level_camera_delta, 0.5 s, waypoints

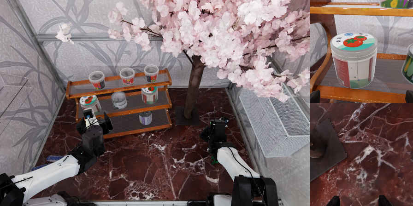R 277 798 451, 13 71 69, 81 32 -48, 46. L -283 668 461, -31 14 94, 95 -1 31, 93. Camera 887, 0 77 63, 100 0 0

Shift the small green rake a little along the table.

R525495447467563515499 L497496498499492501500
